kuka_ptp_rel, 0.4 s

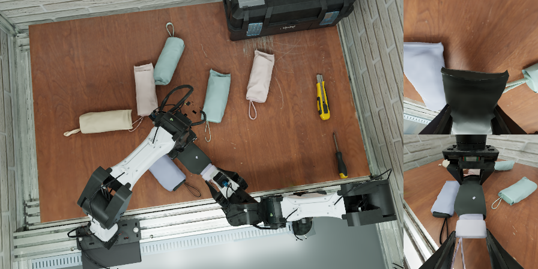R joints 89 65 13 11 43 29, 121 -52 87, 69 54 -49, 62 -79 0, 52. L joints -46 111 82 -61 2 -81, 243 43 70, -4 -2 -100, 57 -82 0, 51. Camera 67 4 1193, 17 -3 -98, -15 -99 1

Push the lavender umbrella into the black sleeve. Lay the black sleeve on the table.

R: PTP_REL {A1 -2.24, A2 0.69, A3 1.42, A4 0.56, A5 -1.90, A6 -1.18}
R: GRIP(40.4)
L: PTP_REL {A1 -1.31, A2 0.27, A3 0.30, A4 -0.27, A5 0.84, A6 -1.21}
L: GRIP(40.9)
